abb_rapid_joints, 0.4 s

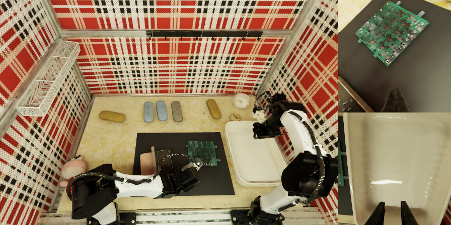R joints -12 92 86 -74 -3 -17, 314 -361 174, 16 2 -99, 9 -100 0, 19. L joints -72 89 44 -6 -26 -10, 184 -29 77, 57 -41 -71, -73 -66 -21, 1. Camera -128 80 895, 64 -3 -77, -2 -100 1
T_ROB_R: MoveAbsJ [-12.4,92.4,85.5,-74.4,-2.5,-17.5], vmax, fine, tool0;
T_ROB_R: g_MoveTo 19.5;
T_ROB_L: MoveAbsJ [-71.7,89.0,43.9,-6.1,-26.2,-10.3], vmax, fine, tool0;
T_ROB_L: g_MoveTo 0.9;

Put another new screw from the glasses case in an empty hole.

T_ROB_R: g_MoveTo 19.9;
T_ROB_L: MoveAbsJ [-80.6,102.0,42.4,23.8,-49.0,-23.8], vmax, fine, tool0;
T_ROB_L: g_MoveTo 0.0;
